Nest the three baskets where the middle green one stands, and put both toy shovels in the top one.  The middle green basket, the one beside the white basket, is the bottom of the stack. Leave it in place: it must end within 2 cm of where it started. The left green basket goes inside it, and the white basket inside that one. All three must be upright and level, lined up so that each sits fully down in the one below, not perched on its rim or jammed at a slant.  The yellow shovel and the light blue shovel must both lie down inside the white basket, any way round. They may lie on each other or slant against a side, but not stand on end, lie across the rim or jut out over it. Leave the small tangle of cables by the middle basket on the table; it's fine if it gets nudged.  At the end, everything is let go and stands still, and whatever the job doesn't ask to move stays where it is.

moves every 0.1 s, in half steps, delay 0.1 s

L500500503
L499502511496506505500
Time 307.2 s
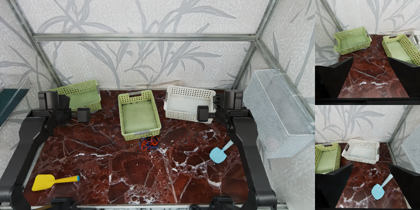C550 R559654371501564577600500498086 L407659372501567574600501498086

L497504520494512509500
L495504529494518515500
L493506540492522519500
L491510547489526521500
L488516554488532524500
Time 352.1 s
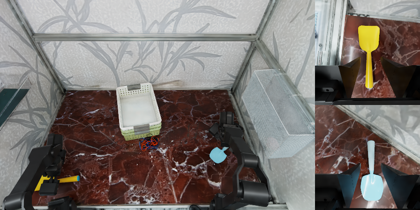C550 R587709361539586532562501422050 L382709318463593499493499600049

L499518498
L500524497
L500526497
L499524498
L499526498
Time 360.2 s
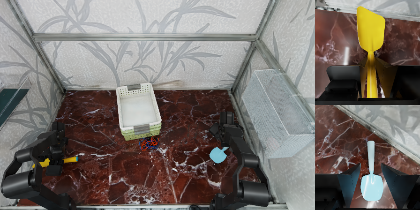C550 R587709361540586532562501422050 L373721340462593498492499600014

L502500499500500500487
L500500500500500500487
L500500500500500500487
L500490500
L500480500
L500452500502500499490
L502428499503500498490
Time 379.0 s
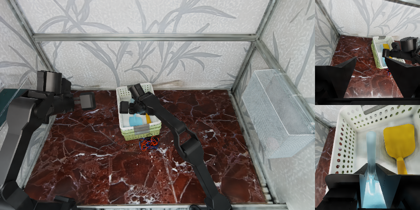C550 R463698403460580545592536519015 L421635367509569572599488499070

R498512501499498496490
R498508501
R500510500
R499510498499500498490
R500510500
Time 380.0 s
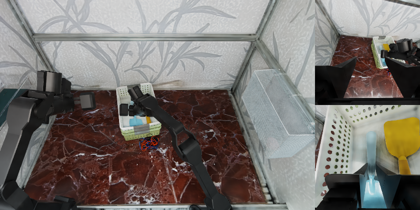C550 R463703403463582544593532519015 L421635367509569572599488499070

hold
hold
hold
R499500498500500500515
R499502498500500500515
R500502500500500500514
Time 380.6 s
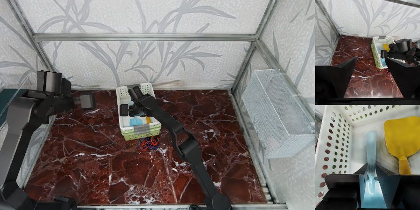C550 R464703403463582544593531520032 L421635367509569572599488499070

hold
hold
hold
hold
R500492500
R500486500500502503500
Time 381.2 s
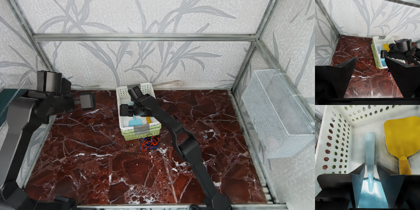C550 R463703404463582544593531520028 L421635367509569572599488499070

R499458498504504512500
R500436497506504518500
R503412498507506522500
R506404495508506524500
R528414484507506515540
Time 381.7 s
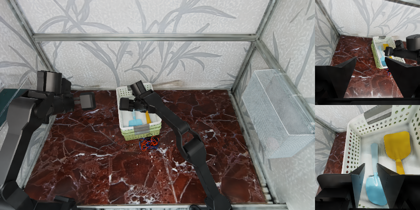C550 R464685403453573550588544518028 L421635367509569572599488499070

R547422476508506507540
R570434467509506498527
R581440461510508493505
R586444457511508489500
R584444456510508487500
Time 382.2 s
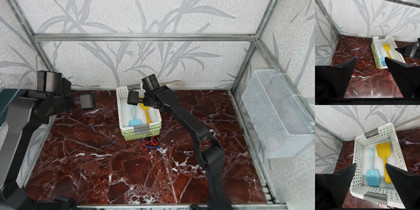C550 R480667395457569558589542516070 L421635367509569572599488499070

R586444457509508488500
R586440457509508488500
R584444458509506488500
R578448460507506490500
R558464471505506494500
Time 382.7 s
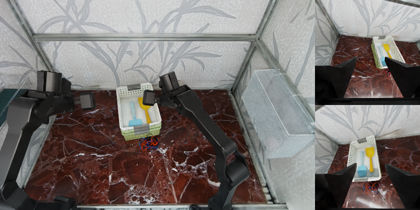C550 R501652385467568566594532514070 L421635367509569572599488499070

R537476479504504495500
R516490491
R508498497
R500500500
hold
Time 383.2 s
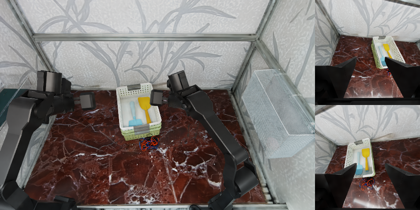C550 R506649382470567568595530513070 L421635367509569572599488499070

hold
hold
hold
hold
hold
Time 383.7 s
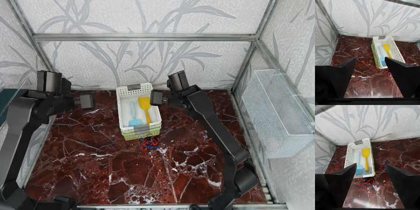C550 R506649382470567568595530513070 L421635367509569572599488499070

hold
hold
hold
hold
hold
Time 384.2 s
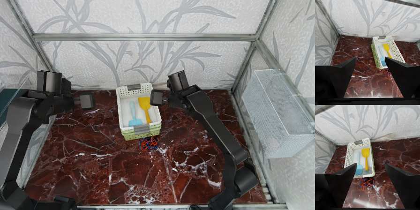C550 R506649382470567568595530513070 L421635367509569572599488499070

hold
hold
hold
hold
hold
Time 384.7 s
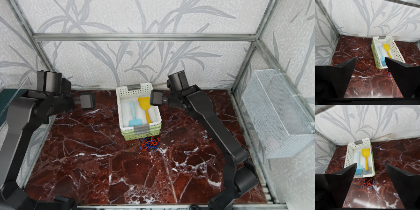C550 R506649382470567568595530513070 L421635367509569572599488499070

done
